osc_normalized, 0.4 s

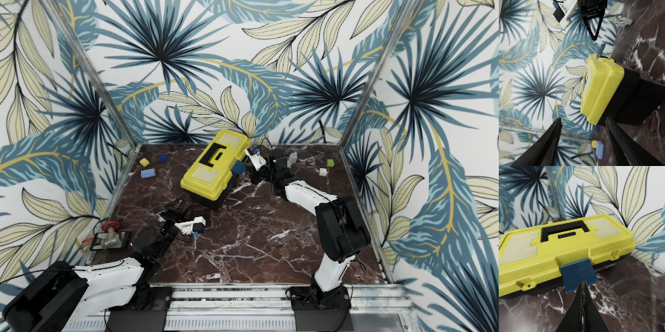R 445 -56 189, 64 66 -40, 72 -69 0, 0. L 277 159 190, 93 -38 4, -6 -24 -97, 62. Camera -118 -58 894, 62 -1 -78, -1 -100 0

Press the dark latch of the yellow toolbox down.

[0.008, 0.014, -0.039, 0.000, 0.000, 0.000, 1.00, -0.036, 0.023, 0.030, -0.048, 0.027, -0.002, -0.34]
